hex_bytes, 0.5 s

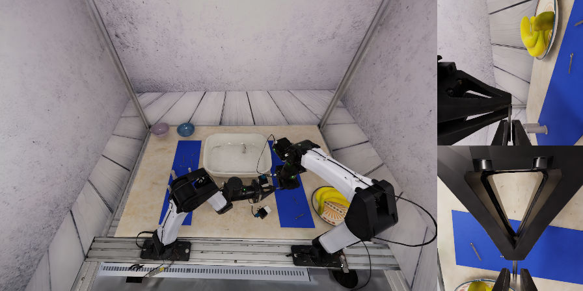R 247 727 387, -5 100 -2, -12 1 99, 8. L 208 738 381, 99 0 13, 0 100 -1, 3. Camera 862, -3 76 65, 100 4 0

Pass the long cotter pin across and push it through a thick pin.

7AB80A6D27EA80E822D2C7FB8188047F48007F9FFF
